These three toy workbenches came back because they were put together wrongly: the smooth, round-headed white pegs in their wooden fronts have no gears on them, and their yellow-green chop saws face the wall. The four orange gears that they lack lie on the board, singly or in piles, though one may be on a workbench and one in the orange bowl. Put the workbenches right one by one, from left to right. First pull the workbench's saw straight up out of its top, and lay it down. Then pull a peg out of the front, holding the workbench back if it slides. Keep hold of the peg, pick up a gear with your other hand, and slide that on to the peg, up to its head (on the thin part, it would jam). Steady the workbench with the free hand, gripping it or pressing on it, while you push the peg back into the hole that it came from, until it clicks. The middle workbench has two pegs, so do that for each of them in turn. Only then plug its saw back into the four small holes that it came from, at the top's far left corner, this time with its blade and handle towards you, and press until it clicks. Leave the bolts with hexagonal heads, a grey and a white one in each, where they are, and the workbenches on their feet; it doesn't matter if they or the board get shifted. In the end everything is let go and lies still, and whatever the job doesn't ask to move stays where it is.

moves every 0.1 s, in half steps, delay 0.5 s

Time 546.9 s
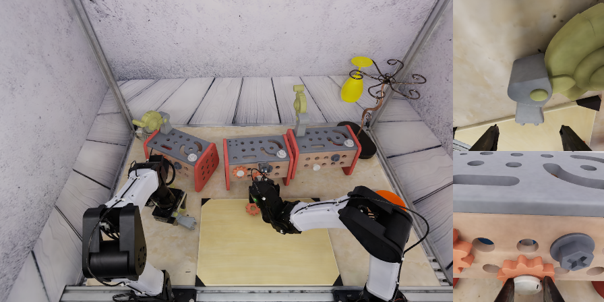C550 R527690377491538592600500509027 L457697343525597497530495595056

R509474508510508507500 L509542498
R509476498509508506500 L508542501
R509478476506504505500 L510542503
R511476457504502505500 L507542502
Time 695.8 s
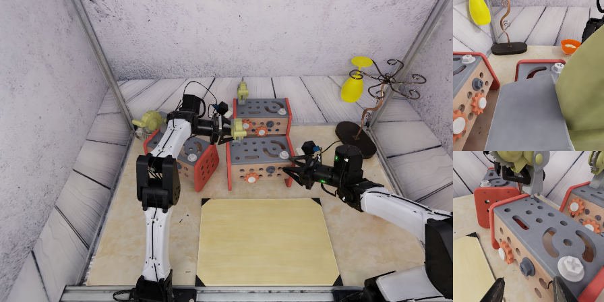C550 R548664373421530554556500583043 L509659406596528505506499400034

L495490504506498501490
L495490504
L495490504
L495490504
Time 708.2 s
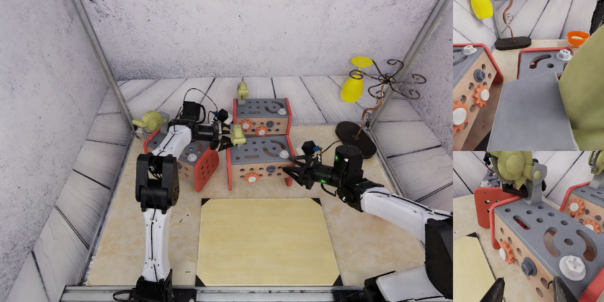C550 R548664373421530554556500583043 L509665407596528508507504400050

R541498437493498498500 L456480498
R535510439489496496500 L446478498498494501500
R521524455488494494500 L450478490496488501500
R513532468486494495500 L458476481494482502500
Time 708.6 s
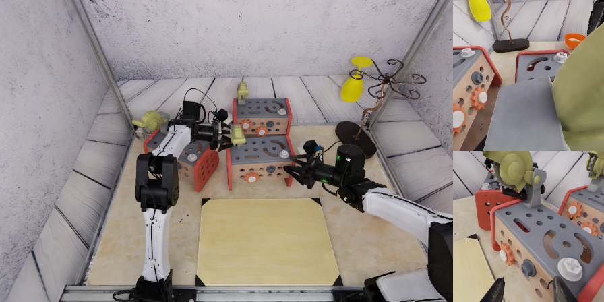C550 R549661372421528555557499582043 L509665406596527507506504400050

R506540478486496495500 L469450468497470502500
R502538483489496496500 L472416469507458502500
R502532486492496496500 L470392470512446503500
R502528489493496498500 L466382481515436504500
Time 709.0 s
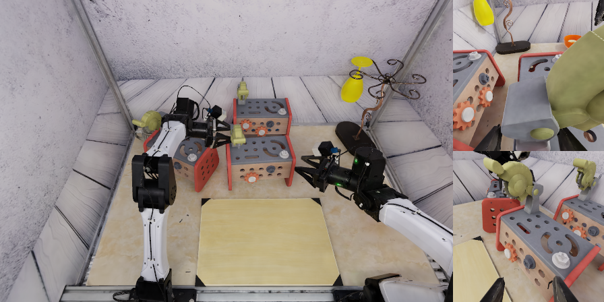C550 R555653365421525557558497582043 L503661406596527509507505400050

R502526489493498498500 L464390489514430502500
R502526489493498498500 L464402492508428501500
R501522492495498496500 L464424499504436499500
R501512494 L468440501503444498500
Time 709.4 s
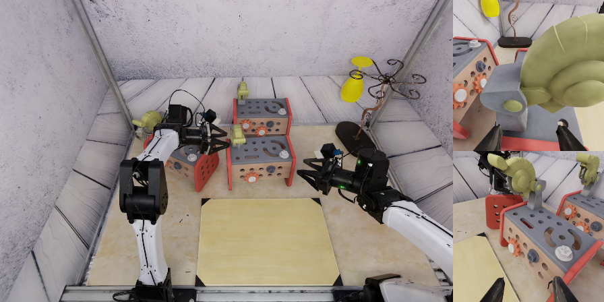C550 R556654364421527555557499582043 L499659398594528517519497402050

R500504497 L474466509502458499500
L480486513500468500500
L485494516503478500500
L488496514503484500500
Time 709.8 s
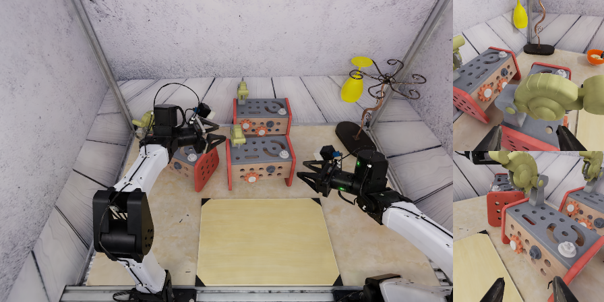C550 R556657362421529554556500583043 L494640391584528546548503412050

L490492510506488501500
L492490509506488501500
L494490505506490501500
L497490502506494501500
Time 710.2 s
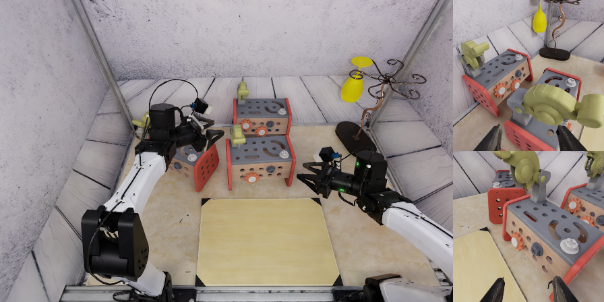C550 R556658362421530553556500583043 L492637390578528556558502419050

L498490501
L498494501
hold
hold
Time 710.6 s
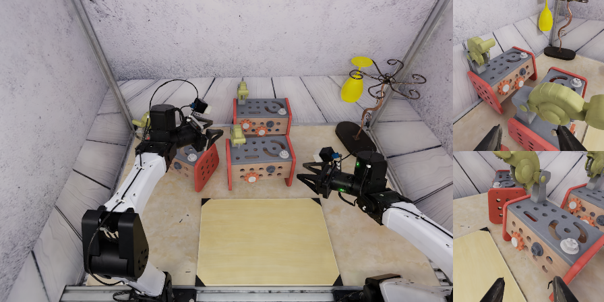C550 R556658362421530553556500583043 L491637392575529559562502421050

hold
hold
hold
hold
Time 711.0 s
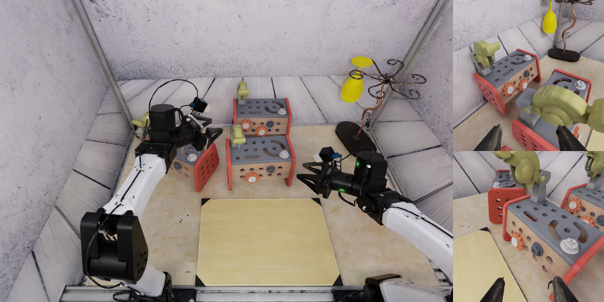C550 R556658362421530553556500583043 L491636392574528562564504423050

hold
hold
hold
hold
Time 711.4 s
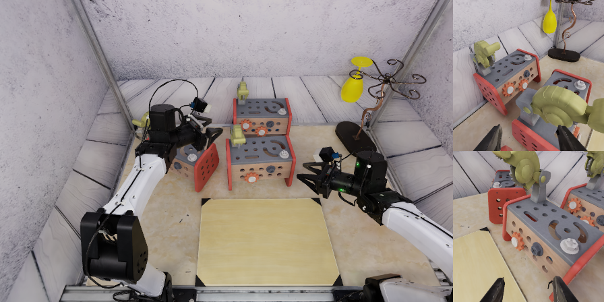C550 R556658362421530553556500583043 L491636392574528562564504423050

hold
hold
hold
hold
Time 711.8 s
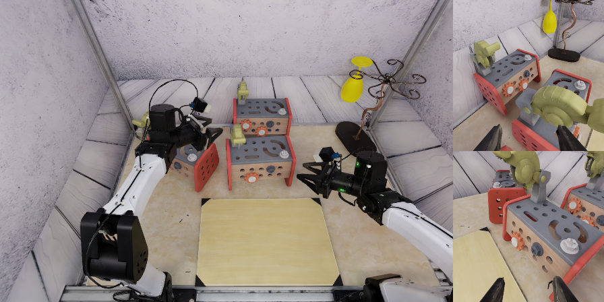C550 R556658362421530553556500583043 L491636392574528562564504423050

done
